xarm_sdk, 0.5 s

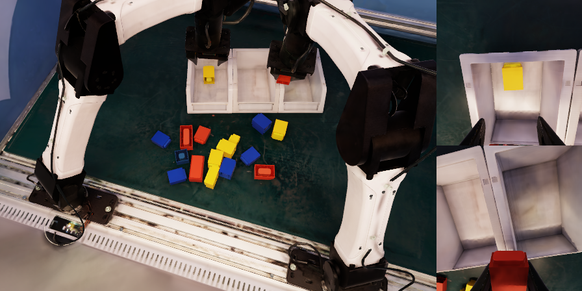R 415 -97 119, 19 5 -98, 9 -100 -3, 31. L 416 103 110, 15 11 -98, 26 -96 -7, 54. Camera -87 -78 699, 42 13 -90, 28 -96 -1
right.set_servo_cartesian([415.2, -97.2, 119.0, -178.1, -11.4, 5.0])
right.set_gripper_position(274)
left.set_servo_cartesian([416.0, 103.2, 110.3, -176.2, -10.1, 14.4])
left.set_gripper_position(476)

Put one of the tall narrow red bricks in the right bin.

right.set_servo_cartesian([487.4, -126.3, 126.9, -179.7, -13.7, 14.8])
right.set_gripper_position(0)
left.set_servo_cartesian([345.3, 53.2, 120.8, -180.6, -16.0, 5.4])
left.set_gripper_position(483)
